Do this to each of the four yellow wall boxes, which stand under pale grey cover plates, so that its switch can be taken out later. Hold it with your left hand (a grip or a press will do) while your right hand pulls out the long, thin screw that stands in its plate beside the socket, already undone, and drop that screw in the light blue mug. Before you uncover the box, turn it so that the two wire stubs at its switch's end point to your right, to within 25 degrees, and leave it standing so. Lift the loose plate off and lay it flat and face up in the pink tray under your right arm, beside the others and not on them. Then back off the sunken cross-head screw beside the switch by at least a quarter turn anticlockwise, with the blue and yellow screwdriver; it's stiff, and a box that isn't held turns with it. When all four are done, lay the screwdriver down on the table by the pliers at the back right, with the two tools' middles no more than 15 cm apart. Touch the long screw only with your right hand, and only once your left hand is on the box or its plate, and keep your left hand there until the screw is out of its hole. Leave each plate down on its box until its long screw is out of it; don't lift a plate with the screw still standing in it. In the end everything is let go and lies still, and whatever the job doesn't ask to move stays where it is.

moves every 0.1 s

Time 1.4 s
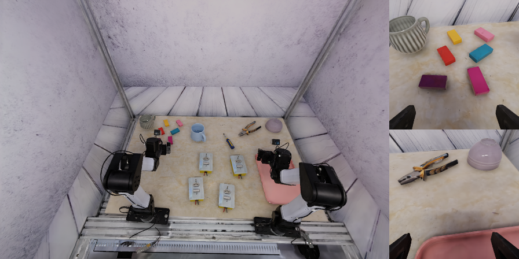C549 R609707382511546588599500487090 L448705398502549587600504496089

R493497497497488497495 L509495494497506500495
R486495493494476493495 L518489488494512501495
R480480492494461492488 L536476479494520502487
R475465493497451492490 L553463475496527502489
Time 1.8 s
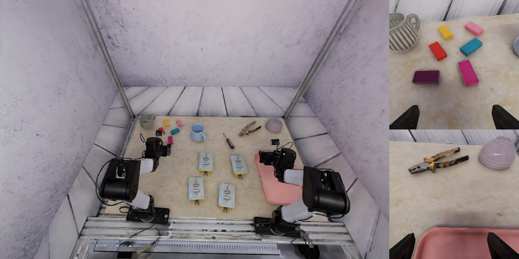C549 R608705381497551586600495506079 L454702393510553584599504485078

R466463490498444493486 L567469472497529502485
R456472481496440495490 L571482469497529502490
R445490471492439496486 L573496464495528502485
R441499465491440498490 L572500463495527502490
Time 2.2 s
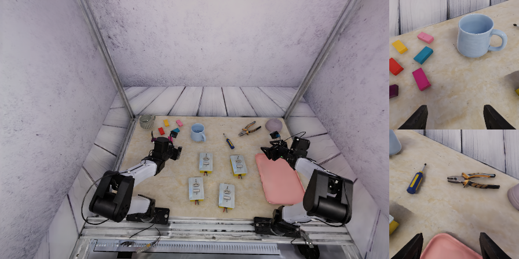C549 R601693381460554574583486555061 L477696383535556575589505455059

R442510463489441497486 L573495464497527502485
R444515461488442496490 L574490466498527501490
R444515462488442496486 L575486468499527500485
R444514461488441496490 L576488468499528500490
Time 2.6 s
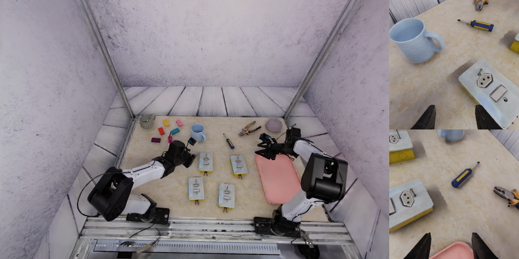C549 R588697378434565538540488591043 L502696370555560559571504430040

R449511462487446498487 L575493466498528500485
R454508463486452500492 L575494464498528500490
R465505469487466500493 L575492463498529500485
R474502477488477501500 L577490462498530500490
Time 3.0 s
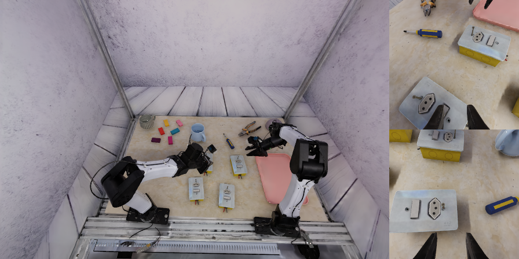C549 R574700375427569502496493600031 L526697358568563537547502412022

R486499481490487501500 L578493467498531499485
R493498484492493501500 L579498470498532499490
R496498485492497501500 L571507481497528500491
R496498486492498502500 L565512490498526500500
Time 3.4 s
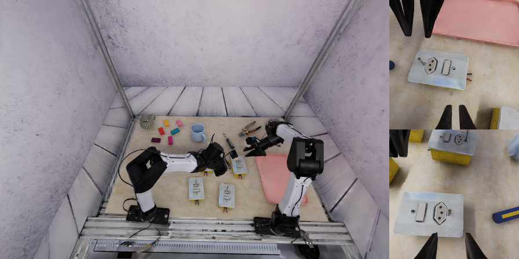C549 R573700374428569496489495599030 L550699351575565513519499402005

R496498487493498502500 L548509498499518499493
R496498488493498502500 L535505501499512499500
R496499490494499502500 L519498499500508498500
R497499493495499501500 L512494497500505498500
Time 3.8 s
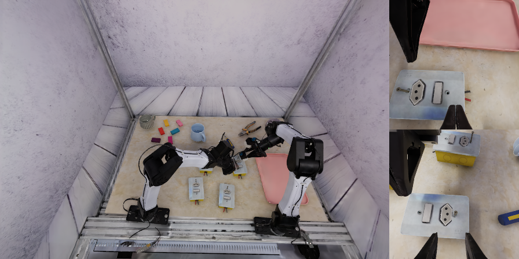C549 R572700372428569492488499599030 L560703352576565505509497400000

R497499496497500501500 L507494496500504498500
R498498498 L506494497500503498500
L506494498500503498500
L506494498501503498500
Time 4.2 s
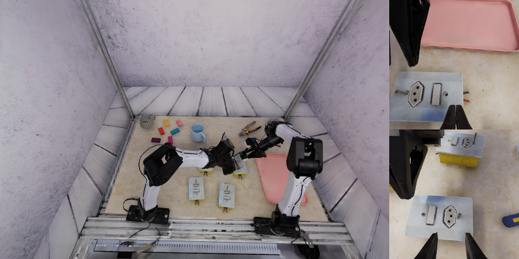C549 R572700371427568490487501599030 L560702351576565504507497400000

L505495498
L503498498
hold
hold
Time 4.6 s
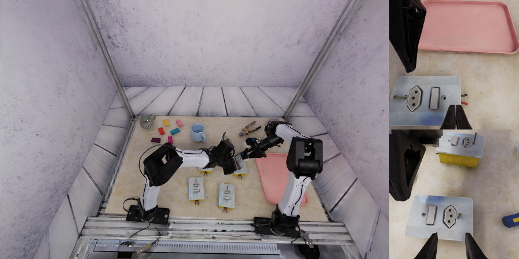C549 R572700371427568490487501599030 L561702351577564502505497400000

hold
hold
hold
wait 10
R494507506 L506504504
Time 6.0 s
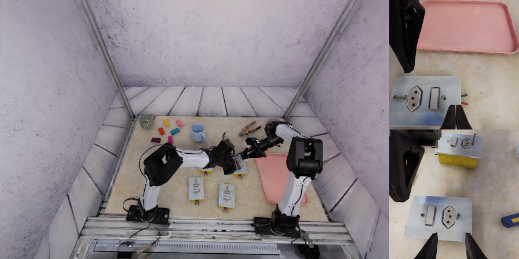C549 R572700371427568491488501599030 L561702351577564502505497400000

R488515513502500500500 L512508507
R482520513 L516515510500500499500
R479525510 L516520509
R481524502498499500500 L508519504
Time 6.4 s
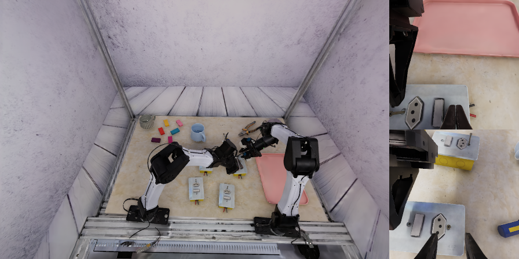C549 R566704374427568492487498599030 L566707354577564503505498400000

R484522496496499500500 L501515501
R490516496497499500500 L496512497
R495512497 L492514495499499501500
R499509499 L490517494
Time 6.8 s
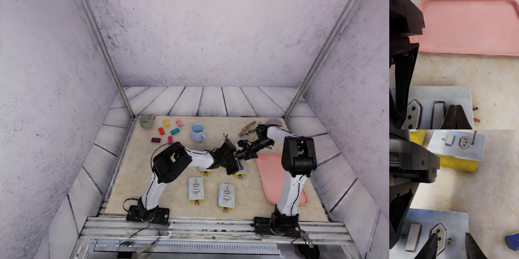C549 R563707373428568490485499599030 L566709354578563503505498400000

R500508499 L491514495498499503500
R500508498 L493510496
R500508498 L494510497
R500507498 L493510497
